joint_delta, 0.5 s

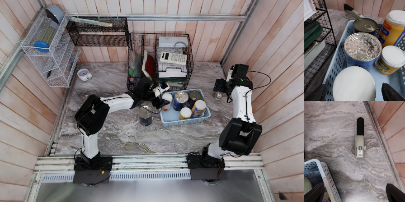R joints -19 82 73 -46 0 -2, 351 -426 199, 53 -18 -83, -31 -95 0, 86. L joints -40 110 69 9 28 15, 343 -97 133, 26 -84 -47, -95 -30 1, 76. Camera -189 0 948, 53 -2 -85, -2 -100 1

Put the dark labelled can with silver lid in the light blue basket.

R589422429485467449501 L529399464385447495499
